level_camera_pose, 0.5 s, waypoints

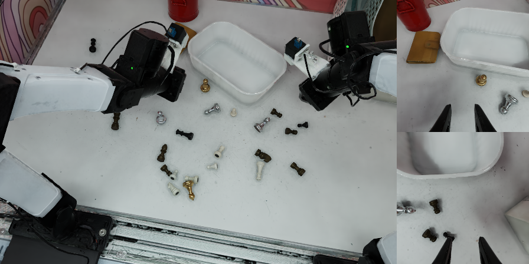R 253 625 453, -14 91 40, 75 -17 64, 32. L -46 617 498, 39 65 65, 86 0 -52, 30. Camera 717, 0 87 49, 100 -1 0
R563656363486591540575483564032 L488654374539565565586500448030

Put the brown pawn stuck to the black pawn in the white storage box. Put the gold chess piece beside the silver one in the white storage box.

R556657360479595522560495579031 L495656373541572557580501440030
